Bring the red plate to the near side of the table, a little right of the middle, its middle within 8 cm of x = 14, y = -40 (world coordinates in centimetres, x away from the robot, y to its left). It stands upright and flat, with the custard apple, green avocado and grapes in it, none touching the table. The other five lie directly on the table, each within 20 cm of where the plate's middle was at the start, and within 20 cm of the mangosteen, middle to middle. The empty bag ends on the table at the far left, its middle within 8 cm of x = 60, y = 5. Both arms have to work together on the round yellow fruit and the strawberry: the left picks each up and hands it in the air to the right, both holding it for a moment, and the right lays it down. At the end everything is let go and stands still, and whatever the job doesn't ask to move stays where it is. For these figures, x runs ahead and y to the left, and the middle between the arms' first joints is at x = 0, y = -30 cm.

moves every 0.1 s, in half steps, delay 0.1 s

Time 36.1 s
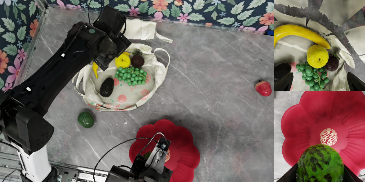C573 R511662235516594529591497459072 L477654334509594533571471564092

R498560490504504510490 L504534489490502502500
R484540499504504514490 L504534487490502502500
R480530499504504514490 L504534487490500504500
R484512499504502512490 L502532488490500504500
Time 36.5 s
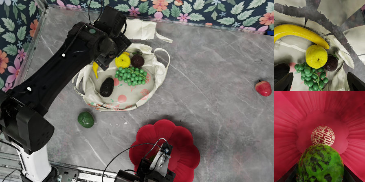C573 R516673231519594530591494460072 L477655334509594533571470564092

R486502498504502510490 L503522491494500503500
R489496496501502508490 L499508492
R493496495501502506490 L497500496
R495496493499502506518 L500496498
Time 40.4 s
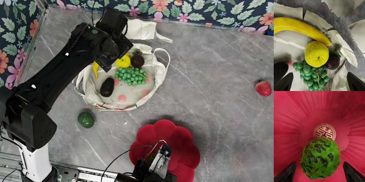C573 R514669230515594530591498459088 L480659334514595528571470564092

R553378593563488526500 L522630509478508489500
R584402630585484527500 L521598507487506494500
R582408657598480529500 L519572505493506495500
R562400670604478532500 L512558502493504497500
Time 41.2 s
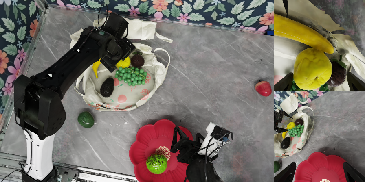C573 R540646263489555583587545482088 L483671337521595522571469564092

R486368604587462524500 L500558488488502502500
R477376573574466520500 L500552488488502502460
R476386551563470516500 L498534490492502501460
R474404526549476512500 L499512496498502500460
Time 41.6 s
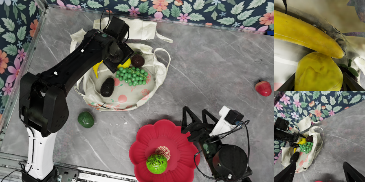C573 R544640278478531592584554502088 L483677336520596518572473564070

R480414515540484510500 L500504498498500500460
R485434508530490507500 L500504498498500500460
R491450506523492504500 L500504498498500500460
R495458505521494503500 L500504498
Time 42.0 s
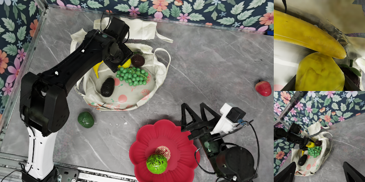C573 R541634280470520593581557514088 L483678336520596518572473564065

R497462507519496503500 L500504498
R499464506517498503500 L500504498
R499470504513500504500 L500504498
R500478502509500503500 L500504498
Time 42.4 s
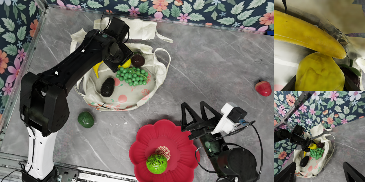C573 R541631280468515594581556518088 L483678336520596518572473564065

R500486502 L500504498
R500492502 L500504498
R500496500 L500504498
L500504498
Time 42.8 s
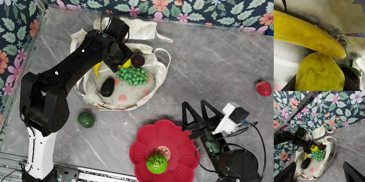C573 R541629280468512594580556520088 L483678336520596518572473564065

L500504498
L498488500
L498472502
L494428511
L491384520
L516356501502508486490
L540356469500516476490
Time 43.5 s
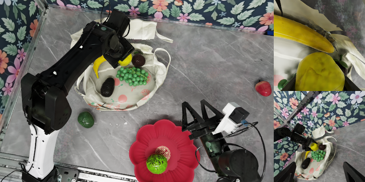C573 R541629280468512594580556520088 L485668339522596519572471563065

L574390421492530463490
L606390402494538450490
L635378395502542437490
L651370397509544430490
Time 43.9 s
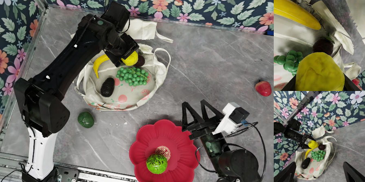C573 R541629280468512594580556520088 L491660333535593511573466558065

L651372407512544425490
R500496502 L647374418512542425490
L630380428511536429490
L619380436510532434490
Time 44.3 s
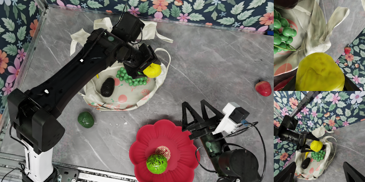C573 R541629280468512594580556520088 L515649315565576497570442541065

L597384446511526442490
L582386456512522447490
R494502515 L558396468511516458490
R489504530 L543402479511512466490
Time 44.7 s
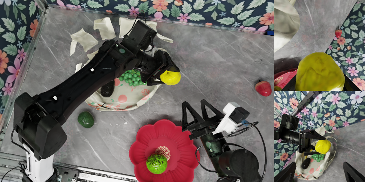C573 R540629281468512594580556520088 L529644306579561488561428534065

R478506564502500500505 L524414486510506474490
R471502586504500501505 L515422492509504480490
R472494588509500503500 L509428492510502484490
R474482577513500504500 L507430493508502487490
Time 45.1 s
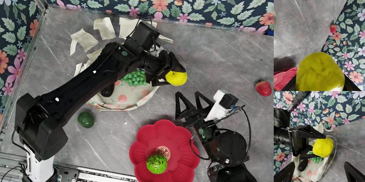C573 R537634291468517593581556517092 L533641305582555486557424532065

R480478564513500504500 L507430493508502487490
R481484560511500502500 L507430493508502487490
R483490555509500503500 L507434495510502486490
R485498555506500501500 L506446497508502489490
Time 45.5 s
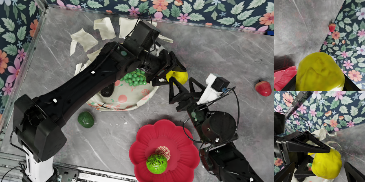C573 R533632300468514594580556519092 L533640305583554485556423532065

R489502542 L506468501507500493490
R493502534 L503492504
R497502519 L503506504
R500502510 L500508502
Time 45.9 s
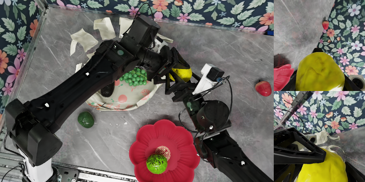C573 R531632308468512594580557520092 L534632304586550487551419528065

R503504506 L500510502
R503506504 L500508502
R503506504 L500508502
R503506504 L500508502
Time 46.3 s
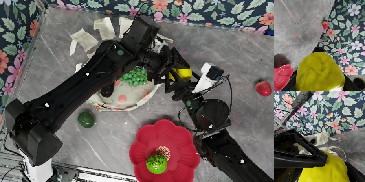C573 R530632309468512594580557520092 L534632304586550487551419528065

R503506504500502500460 L498508502
R502506502500500498460 L498508502
R500504500500500498460 L498508502
R496500499502498500460 L498508502
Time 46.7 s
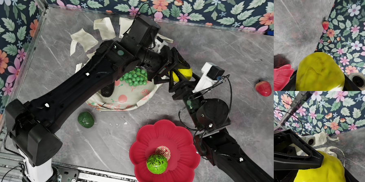C573 R531632310469512594580557520062 L534632304586550487551419528065

R496500499502498500460 L498508502
R498500498502500500460 L498508502
L498508500
L498508500
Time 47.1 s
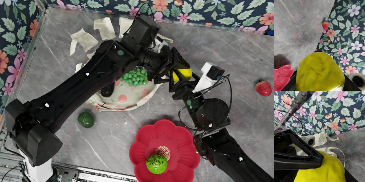C573 R531632310469511594580557520062 L534632304586550488551419527065

L498508500
L498508500
L498508500
L498508500
L498508500
L500508498
L500508498
L500508498
L498508500
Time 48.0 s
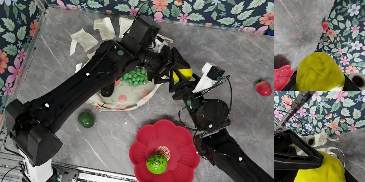C573 R531632310469511594580557520062 L534632304586550488551418527065

L498506500
L500506500
L500506498
L500506498
L498506500
L498506500
L500506500
L500506498
L500504500
L500504500
L500504500
L500504500
L498504500
L500504500
L500504500
L500504498498500500526
L498504500498500500526
L498502500498500500523
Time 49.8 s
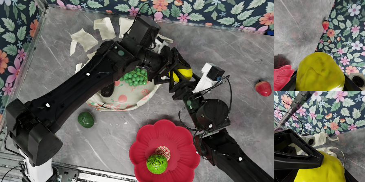C573 R532633309469511594580556520062 L534633304585550487552419528078

L502492500
L504484499505502495500
L502482502505502495500
R505496483 L488474504505502495500
R511494468498500502490 L475468506505502495500
R537498429496500499490 L437456514512504496500
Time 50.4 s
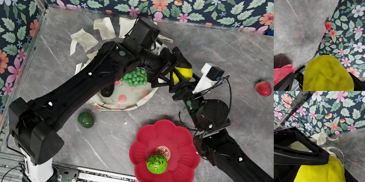C573 R532633309469511594581555520062 L534635304584552486553421530090

R561500401493502497490 L403444524516506497500
R604524404484508486490 L385458539543516501493
R634552426474514476490 L388472546569530503493
R651584441464516465490 L400496547586544508490
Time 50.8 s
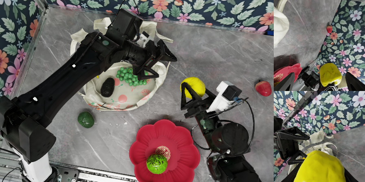C573 R543630294472511595582554518062 L520634311583555490555420523085

R646610440455512463490 L407512551595550513494
R639616433451508461490 L409518561600554516490
R633612430452504463490 L406528570600556518493
R628606429452502465490 L407538574597562523490
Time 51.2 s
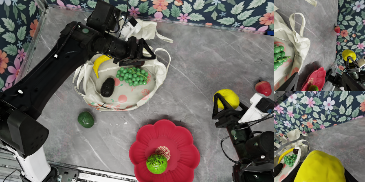C573 R568637288488525596591542500062 L507636318579561496560422484075

R626604427454502467490 L407550574592566528494
R624600427456500469490 L407550574588570530490
R625592431458500468490 L404550570586572531493
R624580438463498470490 L403546566580574532490
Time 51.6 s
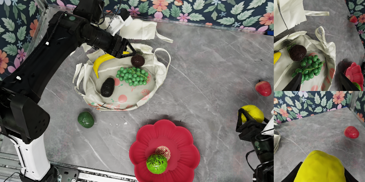C573 R596653276507548587596522481062 L490645332570571505555450434061

R623562446468498467490 L405544564574578533494
R595562460475494474490 L422542555566574532492
R568572471482494479490 L434544543555570530495
R534572486490492485490 L458554519536552523500
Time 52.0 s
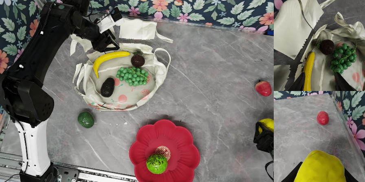C573 R617666266518561577596505473062 L476652344561578510533485407050

R516564497498492490490 L478556512523536515500
R504548499501494494490 L492548503511520506500
R502534500 L499540504507512503500
R504514501 L501528504504506501500
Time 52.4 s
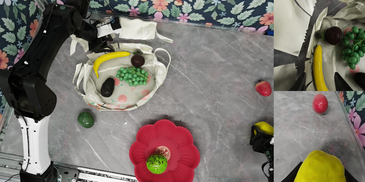C573 R619676265518564575597500477062 L473659346557582508518498402049

R502508500 L501516504
R499508496 L502510502
R495512495 L502504502
R493516493497500507523
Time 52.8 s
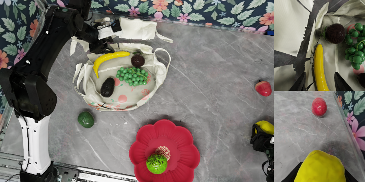C573 R620676266520561577597497477061 L472662347556582509517499401049

R492516491497500509523
R492516491497500507521
R493512493499500506500
R493508495
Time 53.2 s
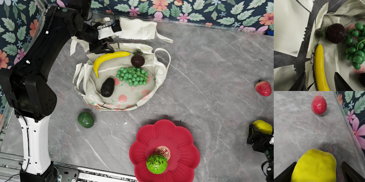C573 R620677266520562576597498477083 L472662347556582509516500401049

R496504499
hold
hold
hold
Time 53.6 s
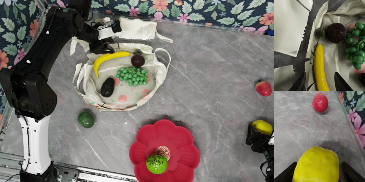C573 R619678265518562576597499477083 L472662347556582509516500401049

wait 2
R499484494 L504512501
R498468486 L509526503
R492424473 L517558503
R484386464 L521586505
R467372481496496501500 L523590506498500498500
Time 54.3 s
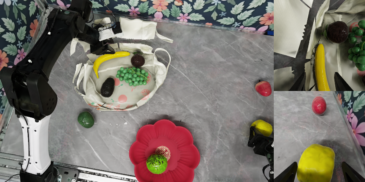C573 R619671263520561577597499476083 L473667347556582509515500401049

R449384498489492506500 L528580510
R436424506482492515500 L522550511
R436454504479496518500 L518528509
R455476497480504515500 L511512508
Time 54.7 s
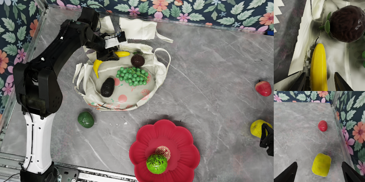C573 R614651264517559579598496481083 L476679347556582507514498401049

R473480494485506510500 L507508505
R491484491490508504500 L504508501
R499484494494508501500 L504508497
R501482496497506496500 L503508495
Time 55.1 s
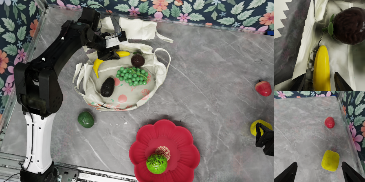C573 R609650264513566574598502481083 L476679349557582509515501401049

R504480499499504496500 L503510495
R506476501501504494500 L503508495498498500460
R507476503503504493500 L504504497498500500460
R505478503503502493500 L502500498500500500471
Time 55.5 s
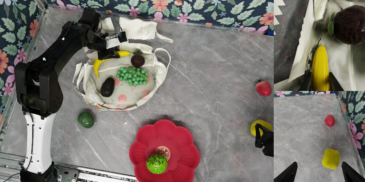C573 R609650264514567573598502480083 L476681348557582509515500401027

R502486502 L500498500500500500478
R502496500 L500498502500500500478
L500498500500500500478
hold
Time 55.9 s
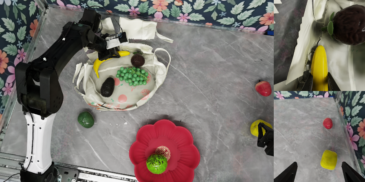C573 R609647264516566574598500479083 L477681348557582508515499401023

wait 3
L506482499
L514466498
L534422495
L550382494
L571360476502494498490
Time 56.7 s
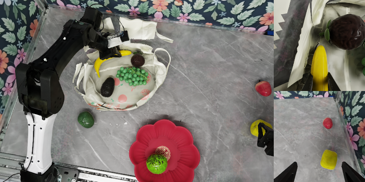C573 R609647264516566574598500479083 L480676348557582508515499401023

L584362454497486496490
L593382424489476496490
L602374417491468493490
L610378415496460488490
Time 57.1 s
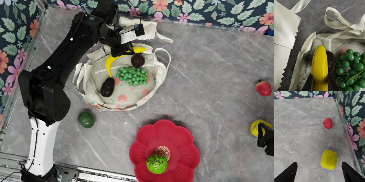C573 R609647264516566574598500479083 L496661340558581506518495402023

L619388424502454486490
L623420432501450484490
L628442439503448483490
L629464443503446481490
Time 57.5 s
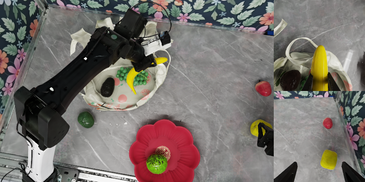C573 R609647264516566574598500479083 L517651321559580510532488406023

L629470445503444479490
L629470449506442477490
L630466453508442474490
L630476455506442475490
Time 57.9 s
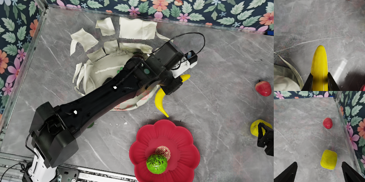C573 R609647264516566574598500479083 L539655304559579518548483414023

L630496455504442477490
L631512457501442480490
L629514457501442480490
L610514468502446477490
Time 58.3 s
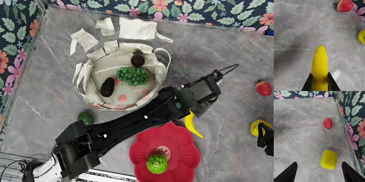C573 R609647264516566574598500479083 L561659289559576528563478425023

L588520478503450479490
L545544503504460487490
L522560521505470491490
L502558536507476493490
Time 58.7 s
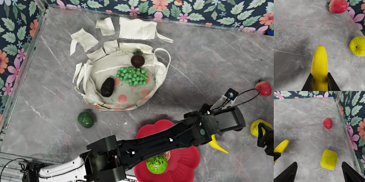C573 R609647264516566574598500479083 L576668278558574535572473436023

L500548540509482491490
L504532538511486490490
L506516536511488490490
L506498536511490490490
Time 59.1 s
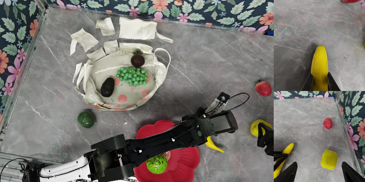C573 R609647264516566574598500479084 L576679279556574537575473440023

L503490534511490490490
L501488532511490492490
L499490531509490494490
L497488531509490494523
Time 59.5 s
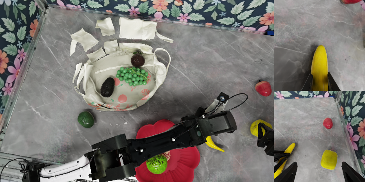C573 R609647264516566574598500479084 L577680279557573538575472440023

L497488531509492494523
L498490527508492497520
L497490521506494497500
L500488512
